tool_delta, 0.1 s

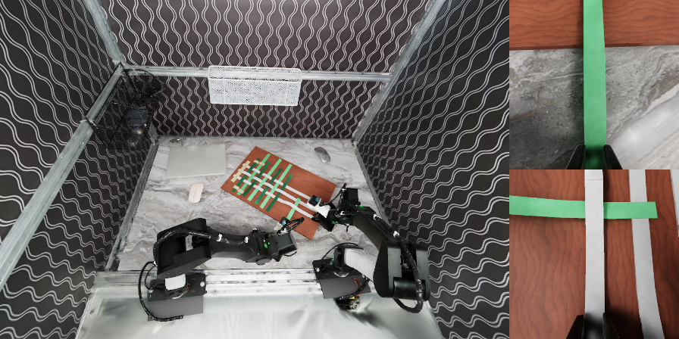R 303 855 385, -46 82 33, 55 -2 84, 14. L 119 854 275, 29 84 46, 84 1 -55, 14. Camera 885, 4 80 60, 100 -4 0

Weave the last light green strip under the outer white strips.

R499494500503500501496 L500500500500500500493
